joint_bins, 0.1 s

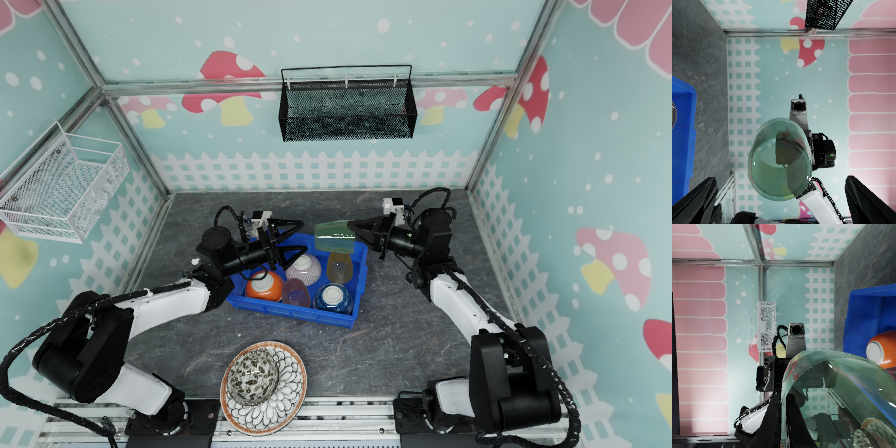R joints 7 77 44 31 -59 88, 338 -114 299, 40 91 -3, 0 -3 -100, 4. L joints -27 88 42 47 39 -90, 333 13 263, 40 -92 1, -2 0 100, 92. Camera -129 -76 880, 63 0 -77, -1 -100 -1

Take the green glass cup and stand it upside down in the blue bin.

128 128 128 128 128 128 0 127 129 130 127 129 129 251
